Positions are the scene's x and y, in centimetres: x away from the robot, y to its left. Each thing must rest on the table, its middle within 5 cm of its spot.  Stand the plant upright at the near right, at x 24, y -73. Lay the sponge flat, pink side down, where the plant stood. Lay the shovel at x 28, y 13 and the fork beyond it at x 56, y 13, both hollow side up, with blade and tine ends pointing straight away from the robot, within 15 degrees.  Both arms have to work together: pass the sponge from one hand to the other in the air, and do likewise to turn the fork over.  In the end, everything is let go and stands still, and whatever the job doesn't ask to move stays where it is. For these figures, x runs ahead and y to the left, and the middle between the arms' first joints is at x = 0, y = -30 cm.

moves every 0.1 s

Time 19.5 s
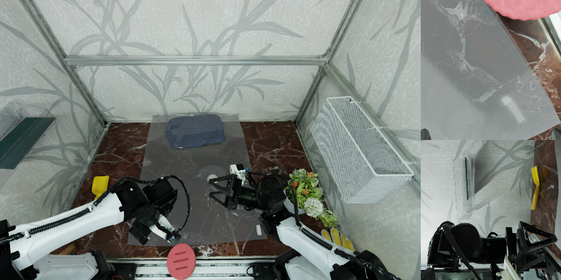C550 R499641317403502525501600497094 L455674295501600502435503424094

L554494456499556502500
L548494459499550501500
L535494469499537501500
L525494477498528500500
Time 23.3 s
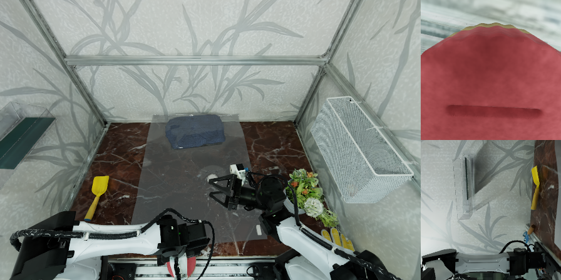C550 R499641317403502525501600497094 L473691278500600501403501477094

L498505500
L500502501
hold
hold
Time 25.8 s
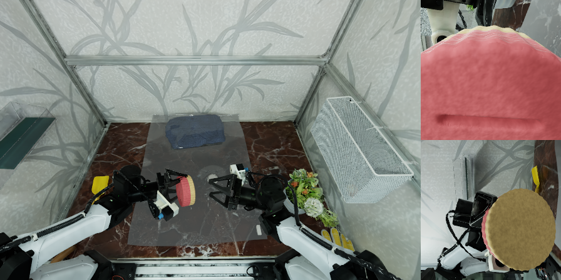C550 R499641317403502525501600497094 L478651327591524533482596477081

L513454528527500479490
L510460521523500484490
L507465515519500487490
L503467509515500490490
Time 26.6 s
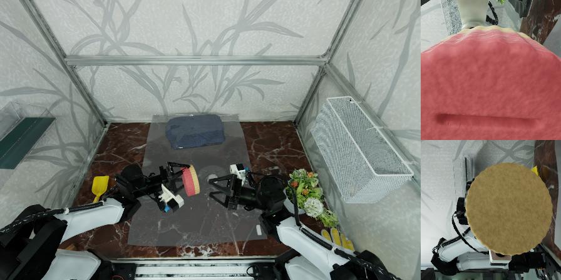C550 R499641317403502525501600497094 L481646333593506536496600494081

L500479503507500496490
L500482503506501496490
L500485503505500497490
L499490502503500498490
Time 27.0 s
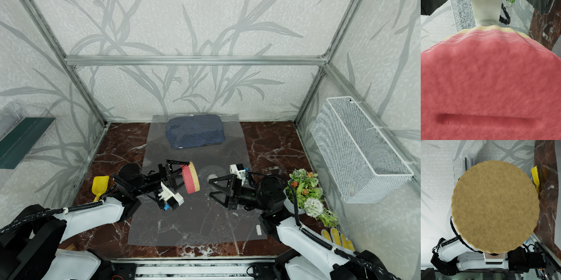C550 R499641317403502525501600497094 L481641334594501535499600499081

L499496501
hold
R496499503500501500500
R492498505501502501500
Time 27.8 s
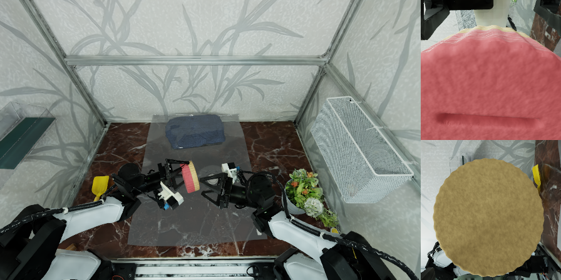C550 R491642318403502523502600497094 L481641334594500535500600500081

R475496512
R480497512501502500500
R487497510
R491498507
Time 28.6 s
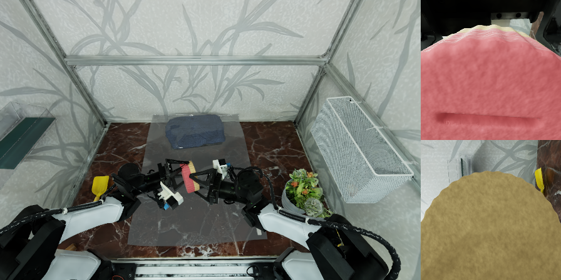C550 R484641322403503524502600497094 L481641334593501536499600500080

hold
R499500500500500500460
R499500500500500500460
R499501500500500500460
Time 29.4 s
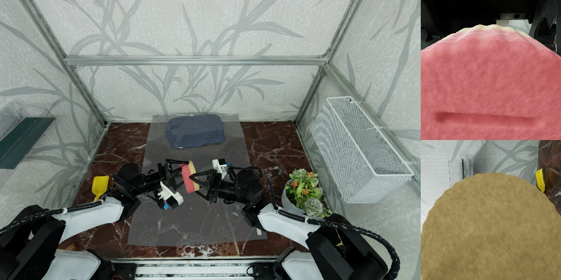C550 R484641322403502525502600497081 L481641334593501536499600500080

R501504499499500499490 L498501499499501500516
R502507498499500498490 L494502500497500500516
R509510505500503494490 L481508498490496499514
R516514512500506491490 L469515498483492498500
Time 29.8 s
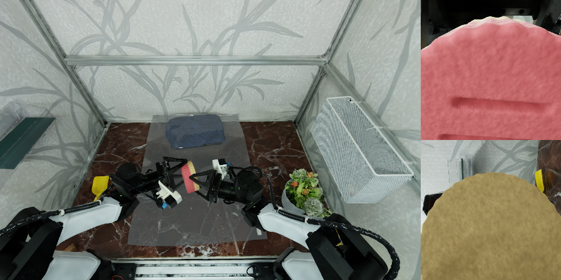C550 R484641322403502525502600499081 L480640335593501537500600498095

R529515530502513485490 L450530492469484497500
R541513546504520481490 L439539487459477495500
R550508563508524475490 L433547481451469491500
R554507570510526471490 L432553479445464488500
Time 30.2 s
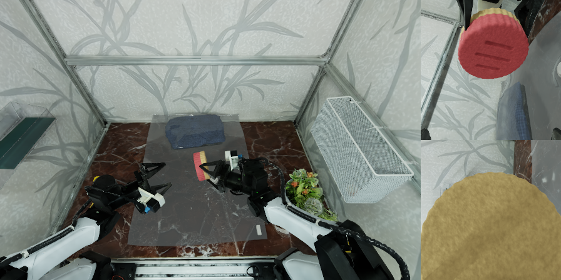C550 R495643338412517544520598503081 L459644330582508557513594469095

R558514572508525466490 L434557477443461484460
R562525570505524462490 L434560477442459481460
R566539565500522459490 L436562476443457477474
R570544560497521457490 L437565475443456475495
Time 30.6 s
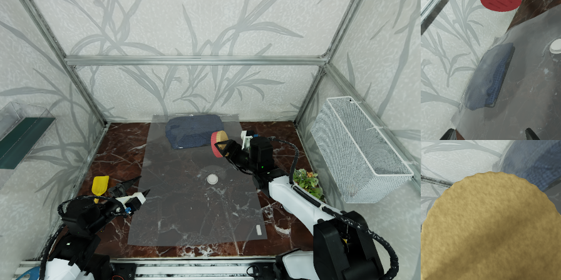C550 R512645362435537567552585503081 L439647324558517580549571449053

R573546554494518455490 L439564472445454471500
R575545551492515455490 L439562469447453469500
R577547546489512455490 L441550466454450466500
R579550540486510455490 L442540465459449465500
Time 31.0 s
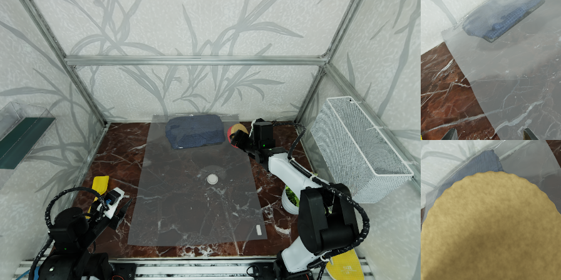C550 R533656382468561573582557489081 L420658316525540588588529462052

R580553534483507457490 L445536464463447463500
R579553530481505460490 L447534463466446463500
R575553527482503465490 L451531462471445462500
R570551524482503470490 L453529461475443462500
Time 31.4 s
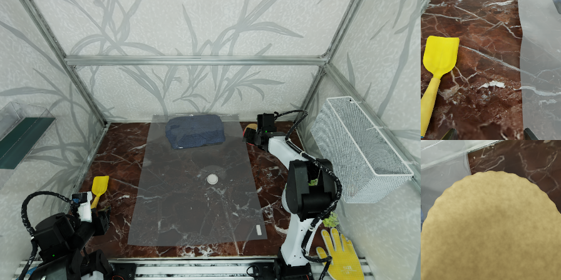C550 R554671397498576564596521479081 L400664307490560579598490519052

R558549518485502477490 L456526460479442462500
R548545514488501483490 L460522461483442463500
R534540506491501490490 L463518461486441465500
R525535502493501495490 L464517460488440466500
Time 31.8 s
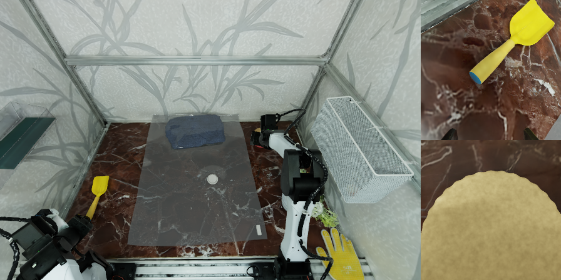C550 R567686402511582556597502477080 L385670295472579555557468576052

R517526499496501498490 L465515458489438469500
R512519499 L466513457489436471500
R509510500 L469511457489436473500
R508510498 L470509456490436475500
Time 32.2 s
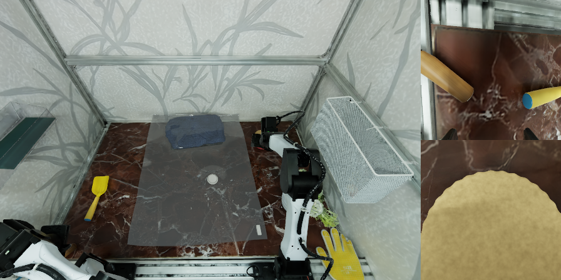C550 R568689404512582556598500478080 L373672283471592528489468594052

R508512495497502500490 L474508458490442478500
R508513493496502500490 L478507461491448480500
R508512493496503500515 L486505470492462485500
R508511493496503500515 L493504477493472488500
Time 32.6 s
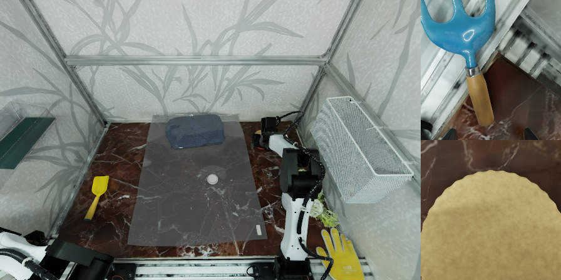C550 R569690404513582556598500478087 L364673274480598509440480577051

R507509493497503501514 L501504485495484492500
R505508494497502501500 L505504489496492494500
R502506494497501501500 L508505491496496494500
R500506495 L509506493496498494500
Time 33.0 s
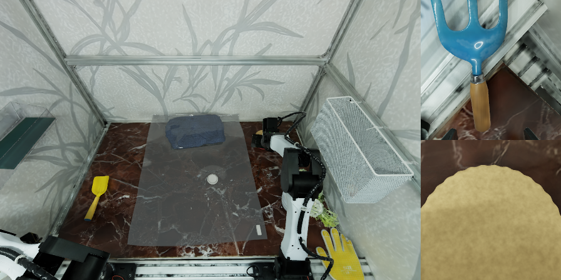C550 R570691403513582555597500477094 L362673272481598507432481571051

R498505495 L509506494496499495500
R498504497 L508506494496500495500
R498502498 L508505495496500495500
L506504496497501496500
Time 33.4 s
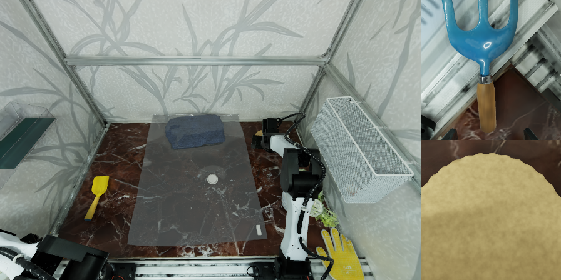C550 R570692402513584553597499476094 L363674271483598504431485571051

L504503498498501498500
L502501499
hold
hold
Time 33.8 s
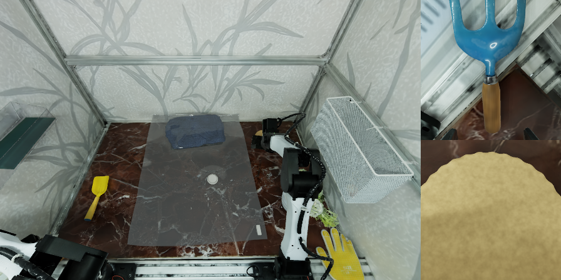C550 R570692402513584553597500476094 L364674270485599503430487571051

hold
R499498498 L497504502501500501500
R499496495 L494507503501499503500
R497491489500500500500 L492516504501498503500
R495481487 L492524506501498503500
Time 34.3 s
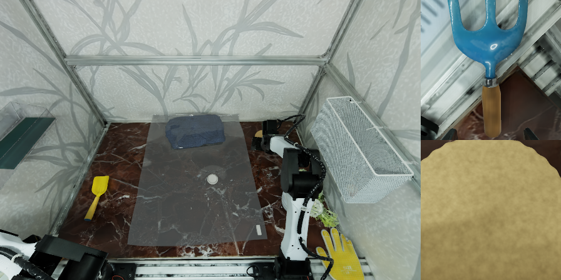C550 R570694400513584552597500476094 L364677270485599503430487570051

R492471481 L492531507
R490461477 L492534507501498502500
R486453482 L492531506501498502500
R484446489505500499500 L491527505501498502500
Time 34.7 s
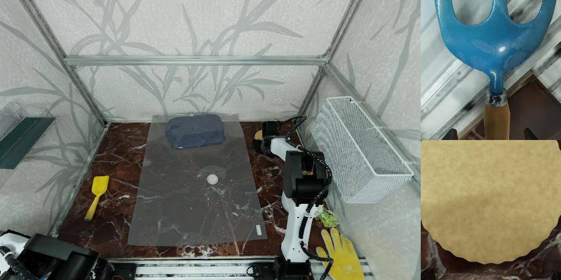C550 R568689393512586549597500476094 L365687271487599502429489570051

R487451495506500499500 L491521504501499503500
R491460496505501499500 L492517503501499503500
R497470498504501499500 L494513503
R500476499503501498500 L495510502
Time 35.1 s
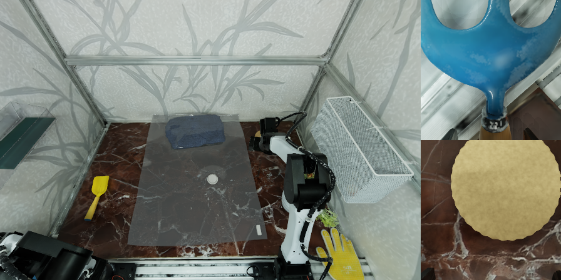C550 R564683391512586550597500476094 L364692272486599502429488570051

R500477501504501498500 L496507502
R500476502505501498500 L497504502
R500475504505500499500 L498503502
R499475504505500499500 L499503501
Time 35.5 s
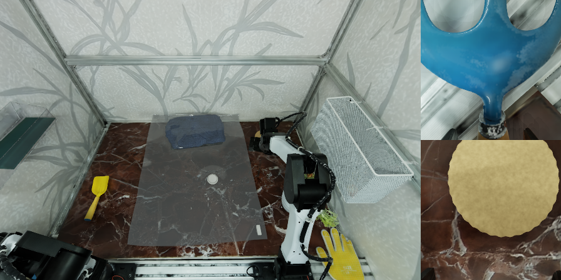C550 R565683391513586549597499476094 L363693272485599503429487570051

R500477504505500499500 L499503501
R500481504505500499500 L500503501
R500488504503500499500 L500502501
R500495503
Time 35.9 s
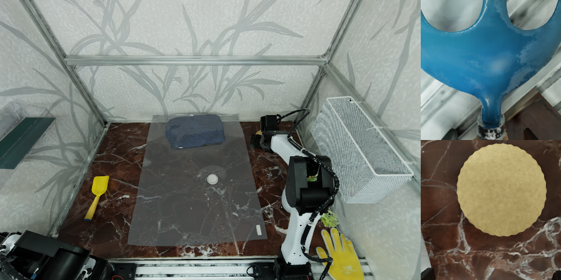C550 R565677391514584553597499476094 L363693272485599503429487569051

R500500503
R500502502
R500503501
R500504500
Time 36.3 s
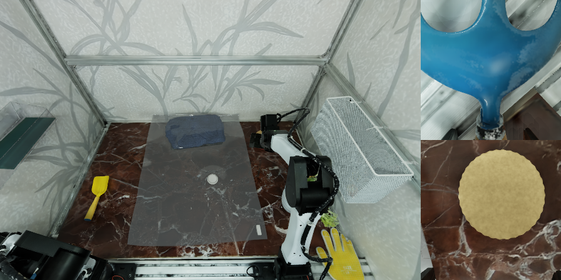C550 R565676392514583554597499476094 L363693272485599503429487569051

R500504500
R500504500
R500504500
R500504500
R500504500
R500504500
R500504499
R500505499
R500505499
R500505499
R500504499
R500502499
hold
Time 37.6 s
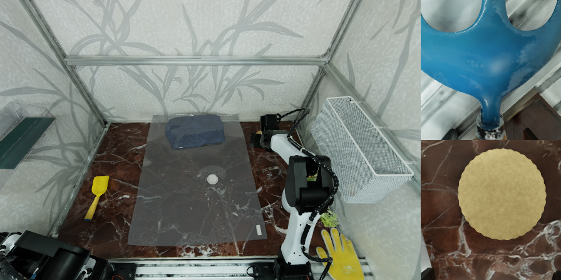C550 R565677392514583553597499476094 L363693272485599503429487569051

hold
R492496500504501503500 L501500500500500499460
R485492501507502506500 L501500500500500499460
R469485496512502511500 L503499499500500498468
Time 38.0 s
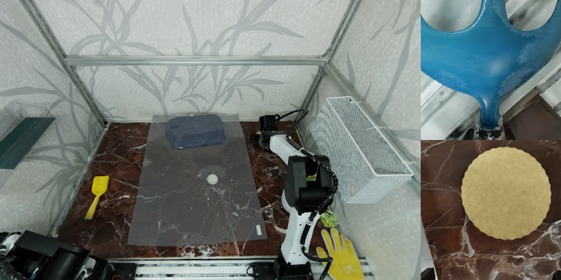C550 R563678392513583554597501475094 L363694272485599503429487569023

R456475490516502515500 L505498499500500497478
R440461484521501521500 L507492500500501497478
R430448484525500525500 L510485502500502496478
R425445482526500529476 L515475512501508498490
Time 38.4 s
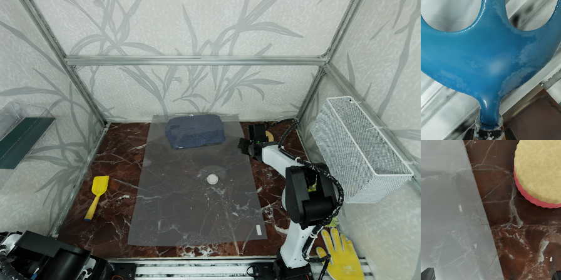C550 R544674384500577564596519477089 L365693273487599502430490570023

R424449480525500532476 L516467522502513500490
R424455477522499534486 L522464537504521503490
R425459475520498536500 L530466547505525504490
R425459473517496538500 L540470555506530503490
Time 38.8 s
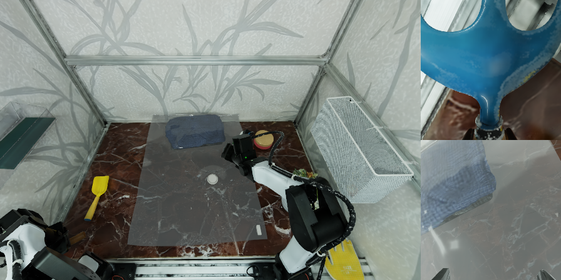C550 R520668374478564574587547485070 L372684285484598509453485587023

R425458471516495539500 L544472558506530502490
R425459469514494540500 L545472559506529501490
R425460467512493541500 L546473561507528501490
R426462464509491542500 L546474561506527500490
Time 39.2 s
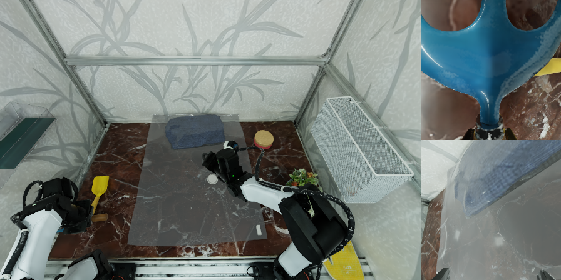C550 R496664362454547576568573496070 L389677305490598519492481598023

R428463463507490543500 L546474561506526500490
R430470461504489542500 L546474562507525500490
R430480459500487541500 L548473564508525500490
R433488456497485538500 L549473565508525499490
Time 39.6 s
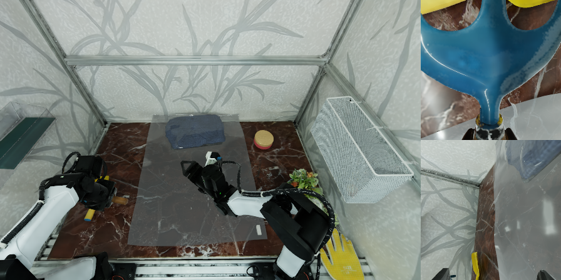C550 R475661350435529571543590502070 L404673320497598522520480596023

R435490455495484536500 L549473566508524498490
R443490459495485532500 L545475560508522498490
R449489463496486529500 L542477553507520497490
R462483475498490524500 L532480540506516497490
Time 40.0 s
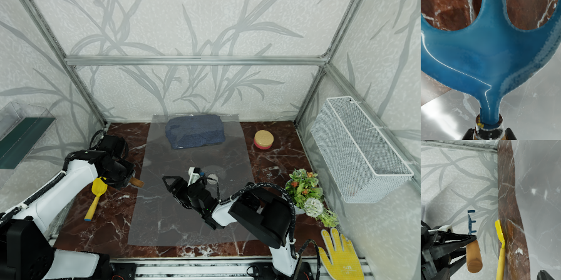C550 R454668335419516556518598497070 L420667340503597526544475587023

R471478483500493520500 L524483531505512497490
R485475492501496515500 L514487518504507498490
R493477496502497511500 L508490511503505498490
R498482499502498508500 L505491507503503498490
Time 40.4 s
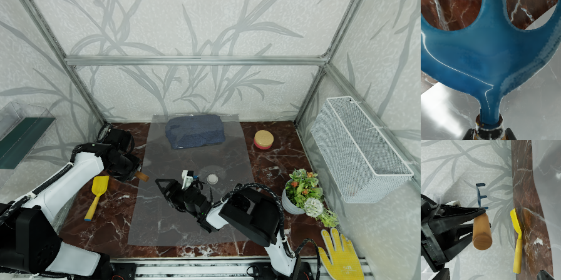C550 R449666332416508553507600496070 L423666345505596527549474583023

R498486499502498506500 L504491506503503498490
R499488499502499505500 L504491506503502498490
R499489499502499504500 L504491506503502498490
R499491499502499504500 L503492506502502498490
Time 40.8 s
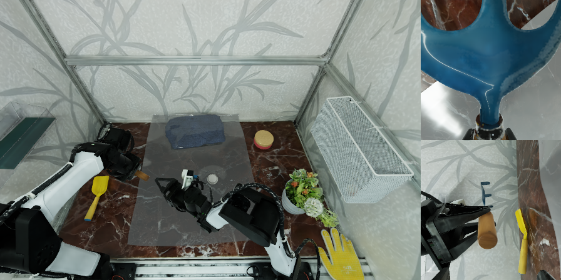C550 R449664332415505553504600497070 L424664346507596528550473582023

R499493499 L502494504
R499496499 L501498502
hold
L500502499
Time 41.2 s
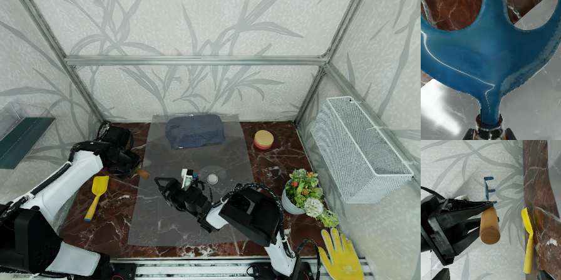C550 R449662332415502552502600498070 L425663347508595529550471581023

hold
hold
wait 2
R497502503499500498500
R493503505
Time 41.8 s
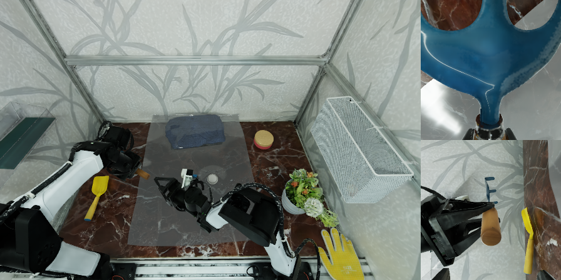C550 R448662332415502552501600499070 L425663347508595529551471581023

R486503510498500497500
R480506514498500497500
R475506517498500497500
R472506519498500497500
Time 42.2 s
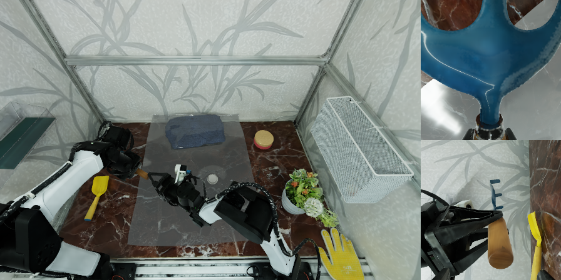C550 R441660337415500552500600499070 L425663347508595529551471581023

R475507517498500497500
R479507515498500497500
R486509510498500496500
R491509506498500496500
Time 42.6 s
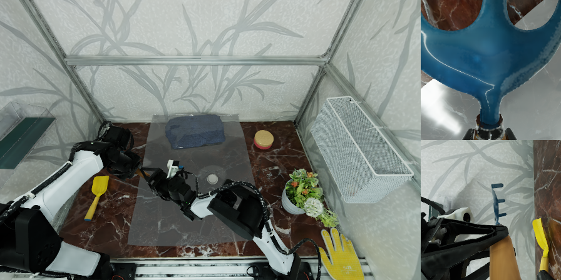C550 R434659341415500552500600500070 L425663347508595529551471581023

R495509503498500497500
R498508502498500497500
R500508501498500497500
R500507501498500497500
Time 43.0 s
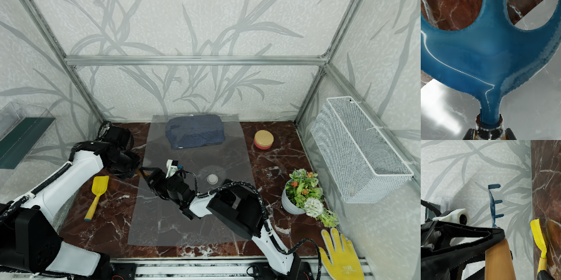C550 R433660342415501552501600499070 L425663347508595529551471581023

R500506501
R500505501
R500504501
hold
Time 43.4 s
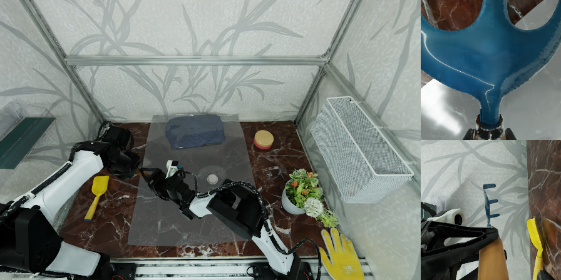C550 R433662342415503552503600498070 L425663347508595529551471581023

hold
hold
R500499500501500500460
R500499500501500501460
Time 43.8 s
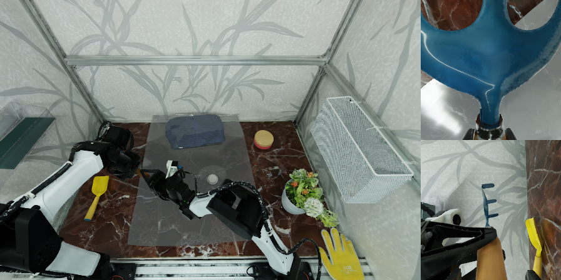C550 R433662342415504552503600497052 L425663347508595529551471581023

R500499500501500501460
R500499500501500501468
R501500500500500500476
R501500500500500500476
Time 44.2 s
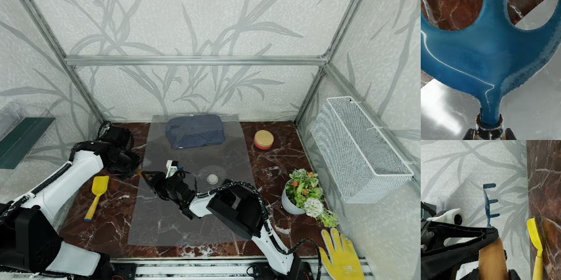C550 R433662342415503552503600498024 L425663347508596528550471581023

R500500500500500500476
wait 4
L498500500
L497500499500499502490
R500500500504500498490 L495499498500498505540
R500500500508500496490 L493497497499497508540
R500500500519500489490 L490492497500495514535
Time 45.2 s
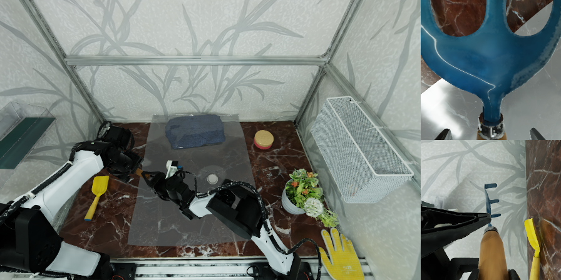C550 R433663342415504552505600501024 L423663346504596529550474582062

R501498500529500483490 L492487496500495517506
R501495499544500474490 L494485497501495519500
R500494499556500467490 L494486498500495519500
R501494500566500461490 L494490497500495516500
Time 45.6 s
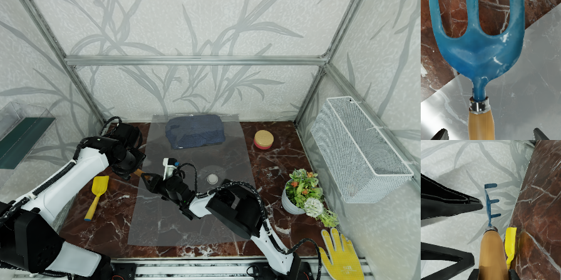C550 R432663342415505552528588538024 L424658347489594532553479582066

R501494501572500458490 L494493497499496513500
R501493501575500456490 L493497496499497509500
R501494500577500455490 L493499497499497506500
R501493500578500455490 L495500497499498504500
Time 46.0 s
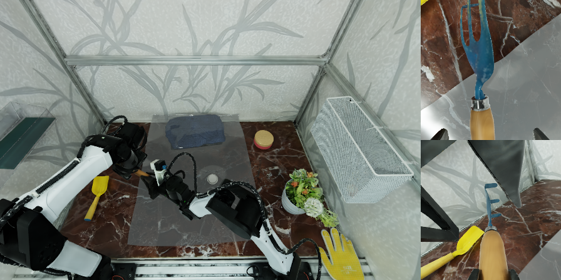C550 R432663341415505552550537578024 L424657347481593532553482583066

R501494500578500454490 L497500498499498502500
R501494500578500454490 L498502499
R501494500578500454490 L499503501
R501494501576500455490 L500508502500499501500
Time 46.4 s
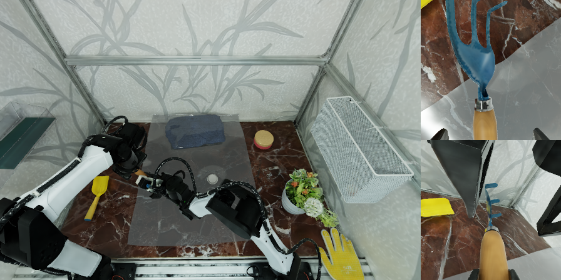C550 R432664341415504552542445572024 L423657347480593531552483584066

R501493501574500457490 L501511502
R501493501566500462490 L501516501
R501494501559500466490 L501522499
R501494500545500475490 L501521498498500501500
